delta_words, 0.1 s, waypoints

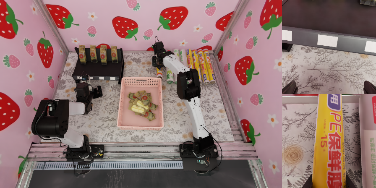R 122 839 766, 4 80 60, 100 -1 -5, 39. L -324 828 543, -10 52 85, 99 -1 12, 94. Camera 889, -1 86 51, 100 1 0

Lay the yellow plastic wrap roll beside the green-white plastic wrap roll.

R right 3 down 7 near 1 cw 1 close 5 L right 0
